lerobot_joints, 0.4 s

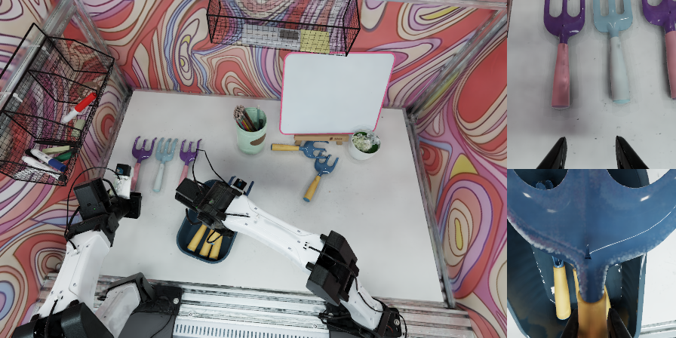R joints 64 130 120 -75 3 87, 211 111 108, 9 6 -99, -40 -91 -9, 22. L joints 25 64 29 -17 12 24, 275 391 88, 63 6 -78, -1 -100 -9, 43. Camera 35 18 857, 42 2 -90, 9 -100 2
{"right_j1.pos": 64.1, "right_j2.pos": 130.0, "right_j3.pos": 120.2, "right_j4.pos": -74.9, "right_j5.pos": 2.9, "right_j6.pos": 87.1, "right_grip.pos": 24, "left_j1.pos": 24.7, "left_j2.pos": 64.0, "left_j3.pos": 29.0, "left_j4.pos": -17.0, "left_j5.pos": 12.1, "left_j6.pos": 24.3, "left_grip.pos": 46}

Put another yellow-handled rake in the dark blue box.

{"right_j1.pos": 69.0, "right_j2.pos": 136.7, "right_j3.pos": 131.4, "right_j4.pos": -79.2, "right_j5.pos": 1.9, "right_j6.pos": 82.7, "right_grip.pos": 0, "left_j1.pos": 24.7, "left_j2.pos": 64.0, "left_j3.pos": 29.0, "left_j4.pos": -17.0, "left_j5.pos": 12.1, "left_j6.pos": 24.3, "left_grip.pos": 47}
